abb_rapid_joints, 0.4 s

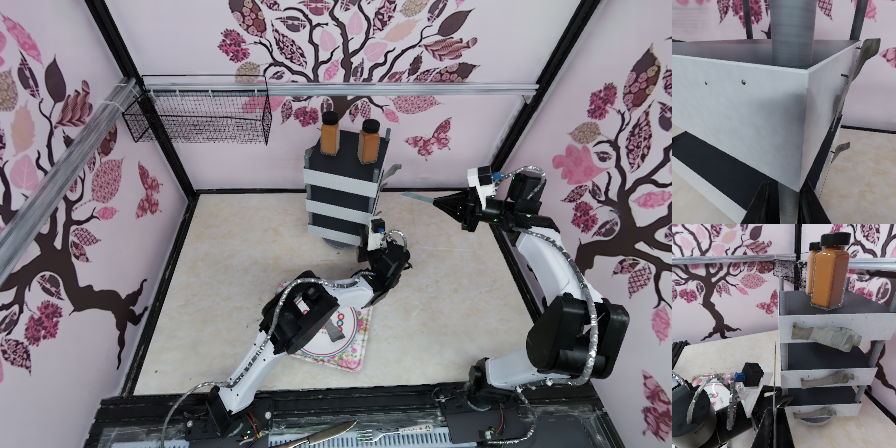R joints -14 86 72 -14 -82 -26, 366 -225 334, 35 93 -7, 94 -35 -2, 2. L joints -58 133 88 32 -65 -12, 434 -73 150, 98 16 -7, 16 -99 -1, 21. Camera -112 80 870, 62 -7 -78, -9 -100 2
T_ROB_R: MoveAbsJ [-14.0,85.6,71.9,-13.8,-82.3,-25.7], vmax, fine, tool0;
T_ROB_R: g_MoveTo 1.7;
T_ROB_L: MoveAbsJ [-57.6,132.7,87.5,31.8,-65.1,-11.9], vmax, fine, tool0;
T_ROB_L: g_MoveTo 20.8;

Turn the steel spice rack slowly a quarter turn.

T_ROB_R: g_MoveTo 0.0;
T_ROB_L: MoveAbsJ [-56.5,125.7,77.1,38.3,-59.0,-9.9], vmax, fine, tool0;
T_ROB_L: g_MoveTo 19.7;
